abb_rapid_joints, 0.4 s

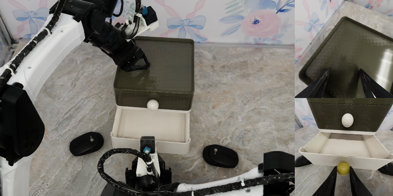R joints 78 106 55 -6 66 52, 231 25 105, 94 2 -34, 3 -100 3, 29. L joints -21 119 121 -60 25 34, 456 59 223, 29 -57 -77, -88 -47 1, 70. Camera -111 11 778, 61 3 -79, 4 -100 -1
T_ROB_R: MoveAbsJ [77.8,105.9,55.3,-5.8,66.3,52.2], vmax, fine, tool0;
T_ROB_R: g_MoveTo 28.9;
T_ROB_L: MoveAbsJ [-20.6,119.4,120.8,-59.5,25.1,34.0], vmax, fine, tool0;
T_ROB_L: g_MoveTo 69.6;

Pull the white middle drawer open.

T_ROB_R: MoveAbsJ [87.3,105.8,60.0,-31.1,68.8,74.7], vmax, fine, tool0;
T_ROB_R: g_MoveTo 23.1;
T_ROB_L: MoveAbsJ [-20.6,120.3,122.3,-61.6,25.0,34.0], vmax, fine, tool0;
T_ROB_L: g_MoveTo 69.8;
